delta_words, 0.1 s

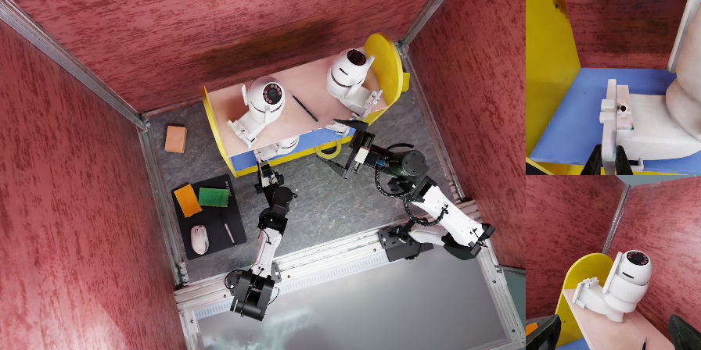R 161 787 205, -93 -20 31, 37 -36 86, 90. L -12 1138 209, -35 28 89, 93 2 36, 10. Camera 1328, 0 99 15, 100 0 0

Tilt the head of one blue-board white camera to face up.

R left 1 up 9 away 21 tipaway 2 ccw 1 tipright 2 open 1 L left 28 up 13 near 8 tipaway 2 ccw 13 tipleft 2 close 10
